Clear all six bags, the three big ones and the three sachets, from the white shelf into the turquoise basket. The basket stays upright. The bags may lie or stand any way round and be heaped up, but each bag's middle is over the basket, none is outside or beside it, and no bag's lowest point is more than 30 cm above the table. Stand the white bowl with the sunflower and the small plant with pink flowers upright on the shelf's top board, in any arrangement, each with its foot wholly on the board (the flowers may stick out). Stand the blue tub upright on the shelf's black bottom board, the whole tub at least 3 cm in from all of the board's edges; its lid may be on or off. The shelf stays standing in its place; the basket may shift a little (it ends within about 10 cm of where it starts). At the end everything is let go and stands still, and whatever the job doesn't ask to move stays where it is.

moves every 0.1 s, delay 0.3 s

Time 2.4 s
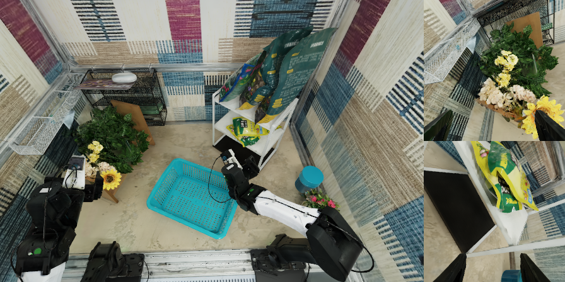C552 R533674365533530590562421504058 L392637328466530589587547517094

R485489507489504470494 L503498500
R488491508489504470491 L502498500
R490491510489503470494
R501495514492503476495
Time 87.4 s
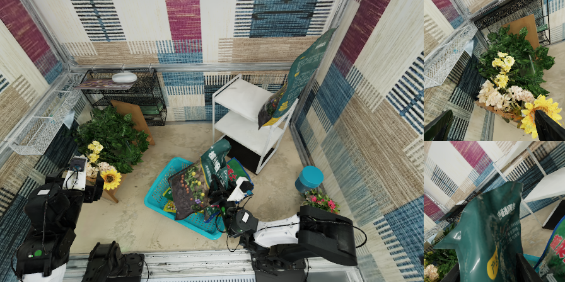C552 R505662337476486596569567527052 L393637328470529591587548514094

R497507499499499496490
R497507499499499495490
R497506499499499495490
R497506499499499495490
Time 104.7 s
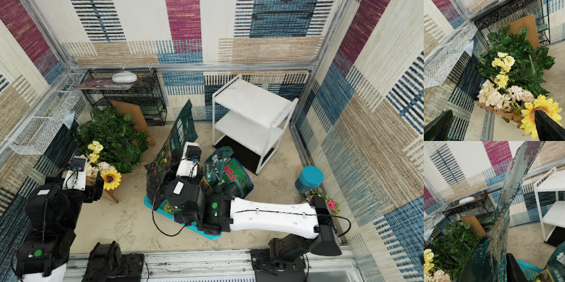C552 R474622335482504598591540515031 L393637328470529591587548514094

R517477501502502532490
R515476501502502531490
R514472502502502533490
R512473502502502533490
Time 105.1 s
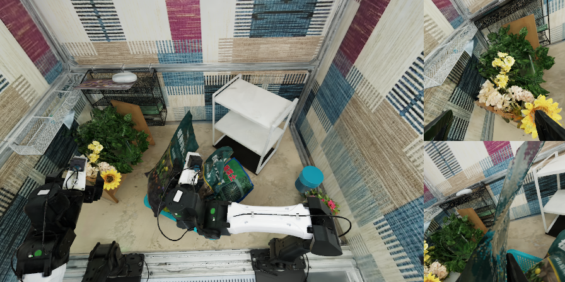C552 R474635335481507598590542515031 L393637328470529591587548514094

R510474502502502531490
R509471502502502530490
R508463502502503530490
R506462502503503529490
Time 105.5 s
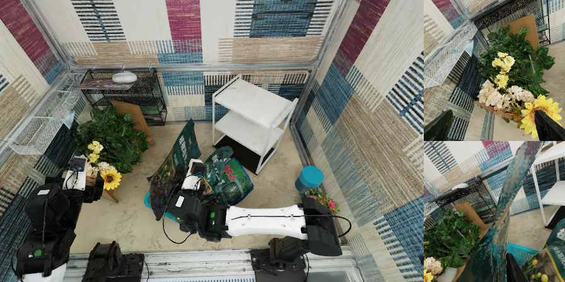C552 R475641335481507598588545514031 L393637328470529591587548514094

R506463502503503529490
R506465502503503528490
R506466502502503526490
R506466502502503526490
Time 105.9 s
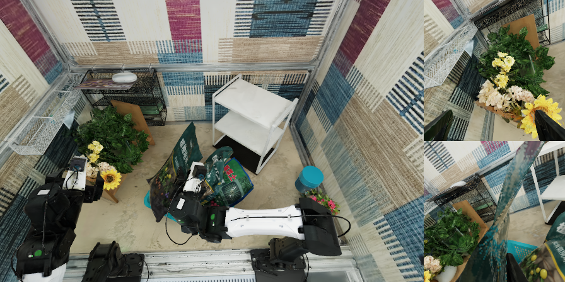C552 R475644335481507598587548513031 L393637328470529591587548514094

R506465502503502526490
R506466503503502526490
R506464503503503525490
R505460503503503525490
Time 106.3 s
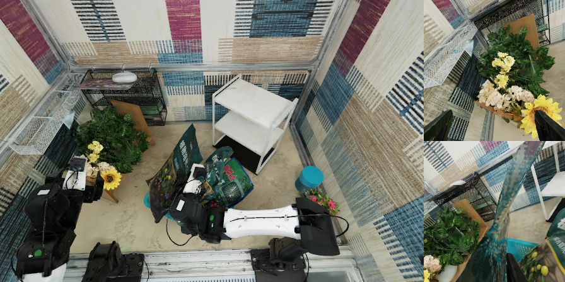C552 R475647335481508598586549513031 L393637328470529591587548514094

R505459502503503525490
R505459502503503524490
R505459502503503524490
R505459502503503524490
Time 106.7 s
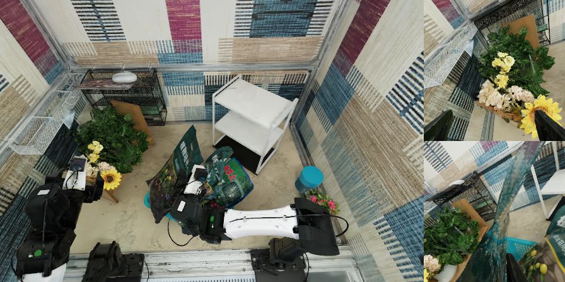C552 R475648335481508598586550513031 L393637328470529591587548514094

R505459502503502524490
R505461502503502522490
R505464502503502520490
R506470501502502516490
R505478500502501512490
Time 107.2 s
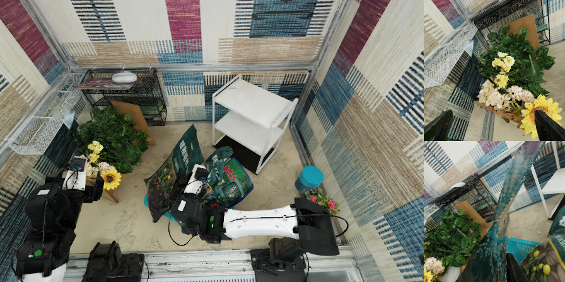C552 R475644335481506598581557512031 L393637328470529591587548514094

R503486500501500508490
R500495499501499504490
R497501499
R496504499500498498490
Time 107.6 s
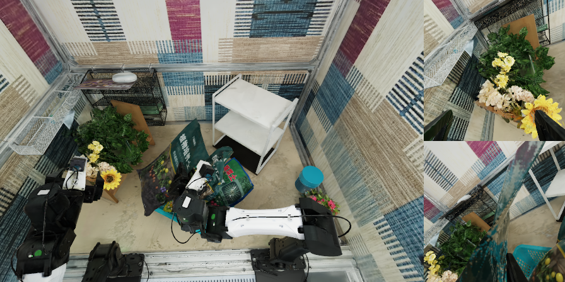C552 R477637336484502599574567511031 L393637328470529591587548514094

R496505499500498497490
R496505499500498497490
R497505500500498497490
R497505500500499497490
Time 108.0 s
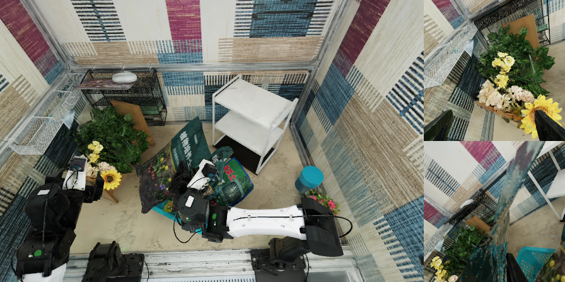C552 R477636336484501599572568511031 L393637328470529591587548514094

R497505500499499497490
R498505500
R498505500
R498504500
R499503500
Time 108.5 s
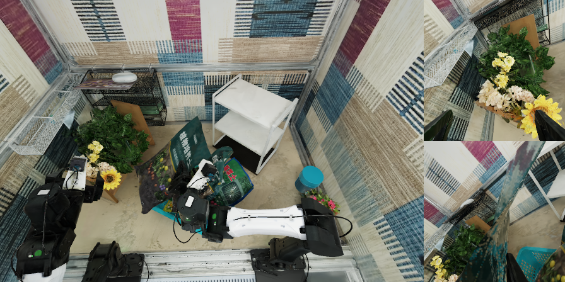C552 R477637335483501599573568512031 L393637328470529591587548514094

R499502500
hold
hold
hold
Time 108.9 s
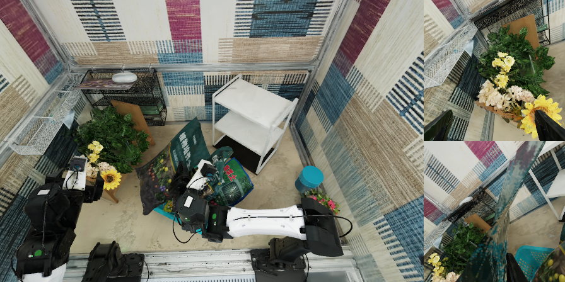C552 R476638335483502598574566512031 L393637328470529591587548514094

hold
hold
R501509501499501501490
R502519501498502501490
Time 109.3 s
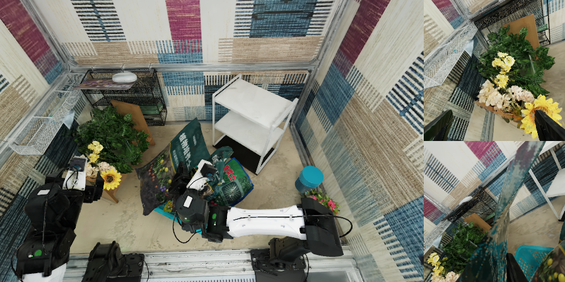C552 R476638335483502598574567512031 L393637328470529591587548514094

R504532501496503502490
R505543502494503501490
R506539501495503499490
R507540502496503498490
R508537501496503499490
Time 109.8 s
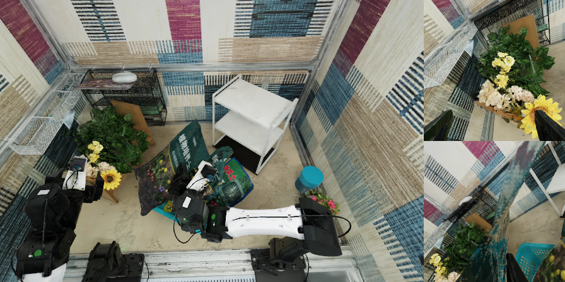C552 R476642335483504598570571510031 L393637328470529591587548514094

R509530501497503500490
R509527501498503501490
R509525501
R509525501499503501490
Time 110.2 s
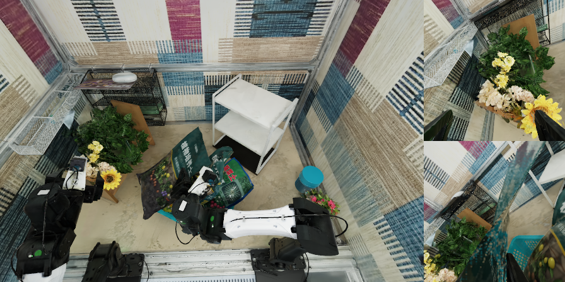C552 R476651336484508598571570506031 L393637328470529591587548514094

R508521502
R507517501500502502490
R507514501501502503490
R508516501501502503490
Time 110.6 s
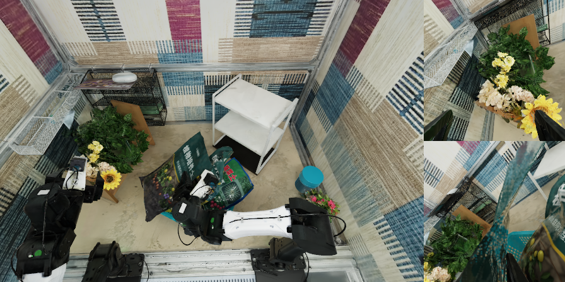C552 R477656336484510598571570504031 L393637328470529591587548514094

R508517501500503502490
R508516501
R507514501
R507513501
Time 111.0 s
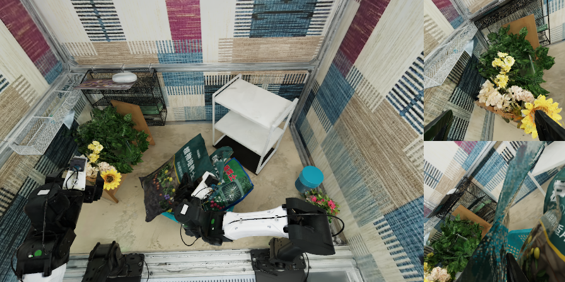C552 R478658336484509598568573505031 L393637328470529591587548514094

R507513501
R507513500
R507513501
R506512501
R505510501500502497490
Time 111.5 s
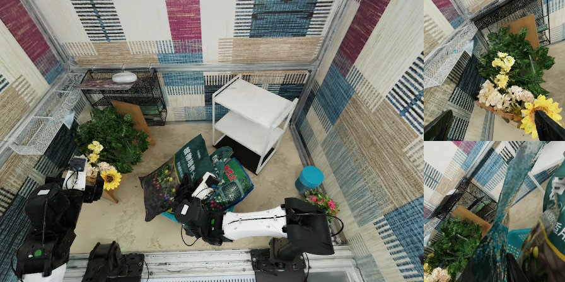C552 R478659336484509598567574504031 L393637328470529591587548514094

R504508501500501496490
R503507501500501496490
R502506501500501495490
R502506501500501495490
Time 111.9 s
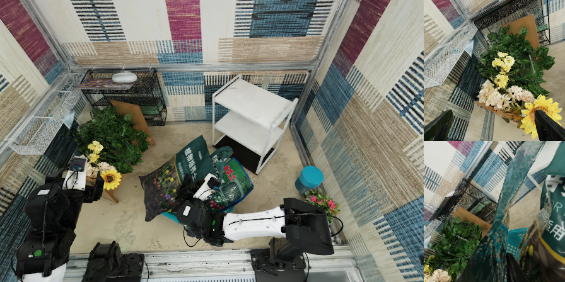C552 R479660336485508598565576504031 L393637328470529591587548514094

R502505501500501495490
R502505501500500495490
R502505501500500495490
R502505500500500495490
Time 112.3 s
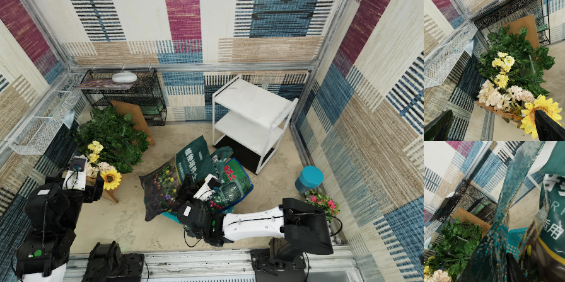C552 R479660336485508599565576504031 L393637328470529591587548514094

R502504500500500495490
R502504500500500495490
R502504500500500495490
R501504500500500495490
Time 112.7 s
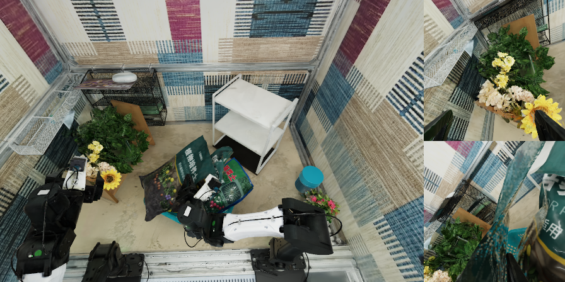C552 R479660336485508599564577504031 L393637328470529591587548514094

R501504500499500495490
R501504500499500495490
R501504500499500495490
R501503500499500495490
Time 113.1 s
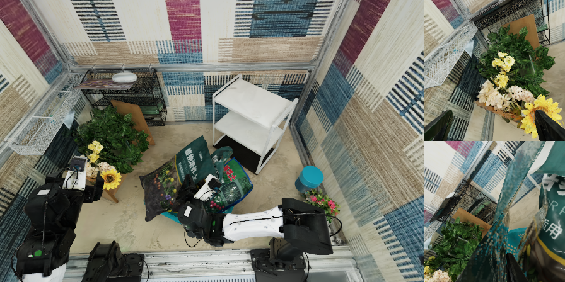C552 R479660336485508599564577504031 L393637328470529591587548514094

R501503500500500495490
R501503500500500495490
R501503500500500495490
R501503500500500495490
R501502500500500496490
R501502500500500496490
R501502500500500496490
R501502500500500496490
R501502500500500497490
R501502500
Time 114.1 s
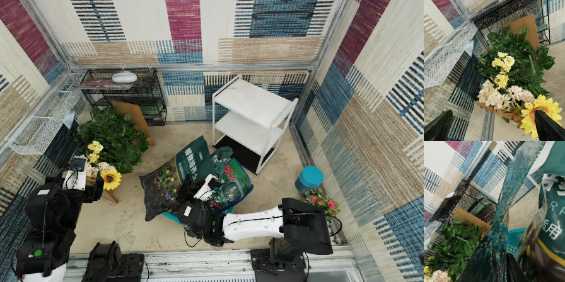C552 R479661336485508599565576504031 L393637328470529591587548514094

R501502500
hold
R501503499500500498528
R502503498500500498528
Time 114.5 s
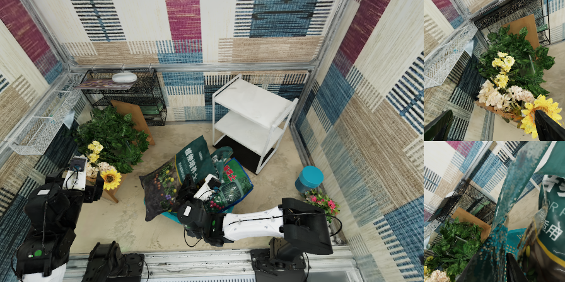C552 R479661336485508599565575504031 L393637328470529591587548514094

R502502495500499500538
R500499493499498507515
R502499484499494508508
R503501476499490507500
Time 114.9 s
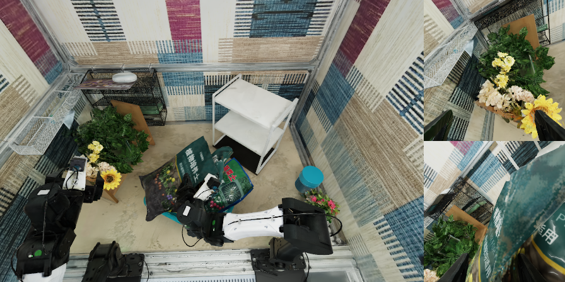C552 R480661337486509599572569504063 L393637328470529591587548514094

R505500464499483508500
R502499456498478508500
R497499464498481509500
R492493462497479512500
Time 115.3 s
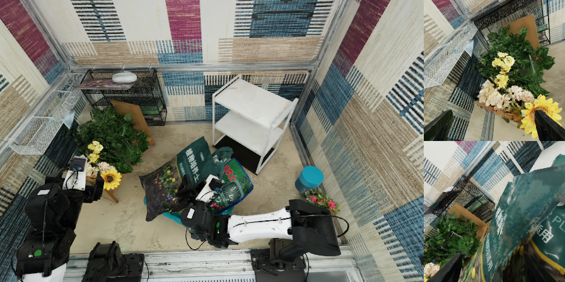C552 R484661330479509597574567510070 L393637328470529591587548514094

R491489458496476514500
R491489461495478515500
R504486475495484511500
R516486488495490505500
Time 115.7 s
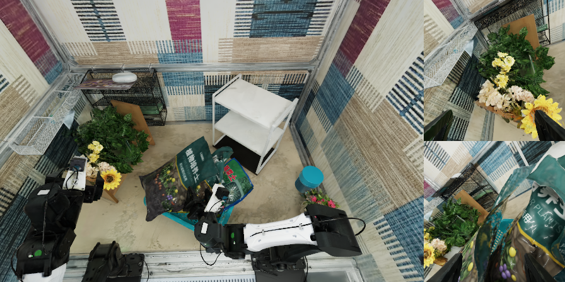C552 R487661320464510593574563523071 L393637328470529591587548514094

R522488492495493502500
R525489497496496500507
R525493502496498496507
R527492506496501495500
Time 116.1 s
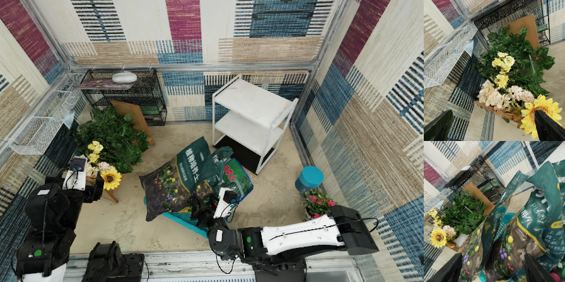C552 R494657318459511591575561526071 L393637328470529591587548514094

R530487509496503496500 L501501502499497500500
R531485509497503497500 L501501505499494500500
R532486510497504497500 L501502507499492499500
R532487510498504497507 L495502509498485499500
